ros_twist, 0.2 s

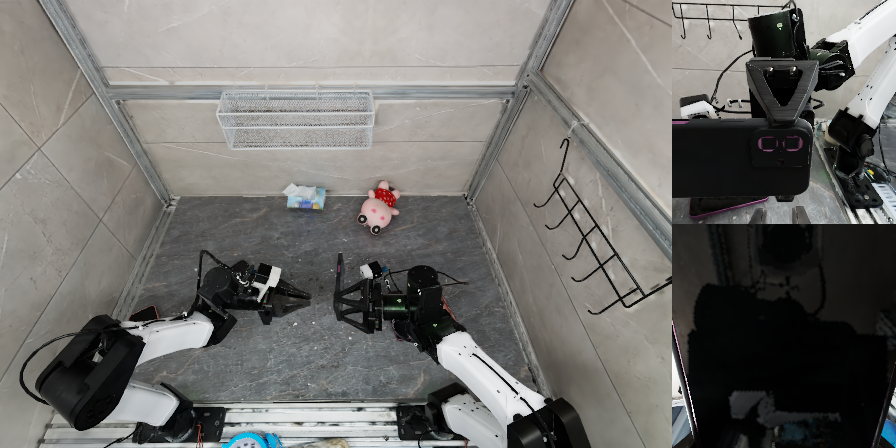R 195 -74 222, 8 99 -11, -8 -11 -99, 74. L 206 9 233, -9 -99 5, -99 9 6, 14. Camera -117 -57 888, 64 -1 -77, -1 -100 0

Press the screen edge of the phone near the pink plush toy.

right_twist: {linear: {x: 0.000, y: 0.000, z: 0.000}, angular: {x: 0.02, y: 0.00, z: 0.00}}
right_gripper: {position: 0.060}
left_twist: {linear: {x: 0.001, y: 0.002, z: 0.003}, angular: {x: 0.01, y: -0.03, z: -0.02}}
left_gripper: {position: 0.013}
